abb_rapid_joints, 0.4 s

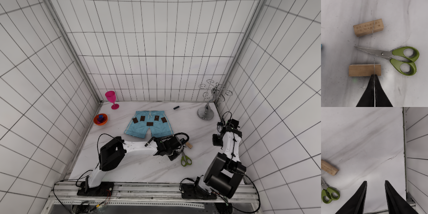R joints -32 80 60 -52 -4 -24, 261 -454 112, 29 -10 -95, -13 -99 6, 38. L joints -67 125 91 -26 -5 -7, 221 -177 33, 26 -42 -87, -85 -52 0, 0. Camera -124 -89 880, 67 2 -74, 2 -100 -1
T_ROB_R: MoveAbsJ [-32.4,80.3,59.9,-51.8,-4.0,-24.5], vmax, fine, tool0;
T_ROB_R: g_MoveTo 38.1;
T_ROB_L: MoveAbsJ [-67.0,125.3,91.4,-26.2,-4.9,-7.1], vmax, fine, tool0;
T_ROB_L: g_MoveTo 0.1;

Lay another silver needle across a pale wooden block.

T_ROB_R: g_MoveTo 39.1;
T_ROB_L: MoveAbsJ [-66.9,125.1,91.7,-26.7,-4.6,-6.6], vmax, fine, tool0;
T_ROB_L: g_MoveTo 15.1;
